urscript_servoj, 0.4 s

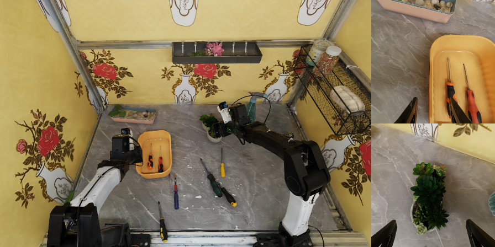R joints 21 110 78 -12 -4 -2, 488 -108 123, 66 31 -69, 43 -90 0, 92. L joints -1 73 40 -13 0 -9, 348 296 114, 70 -2 -72, 9 -99 11, 42. Camera -124 54 882, 64 1 -77, 0 -100 -2
servoj([0.3713, 1.9145, 1.3671, -0.2065, -0.0662, -0.0362]) # right
rq_move(0) # right
servoj([-0.0259, 1.2703, 0.6901, -0.2205, -0.0022, -0.1657]) # left
rq_move(138) # left

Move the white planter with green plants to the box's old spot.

servoj([0.3951, 2.1344, 1.5170, -0.1395, -0.0541, -0.0252]) # right
servoj([-0.0330, 1.4880, 0.6175, 0.0631, -0.0082, -0.1698]) # left
rq_move(137) # left
